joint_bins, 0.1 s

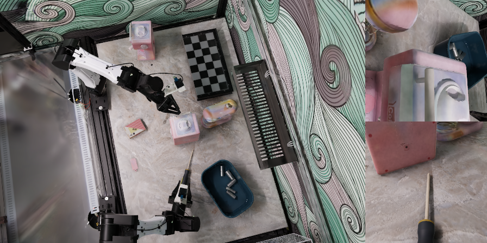R joints -8 107 46 -1 -67 -58, 355 -198 83, 32 88 -34, 94 -35 -2, 39. L joints -25 78 54 -10 9 -52, 363 105 216, 68 -49 -55, 6 -70 71, 28. Camera 343 -236 1417, 3 23 -97, 99 -13 0

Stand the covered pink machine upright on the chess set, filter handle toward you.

128 128 128 128 128 128 110 128 130 129 130 128 128 74
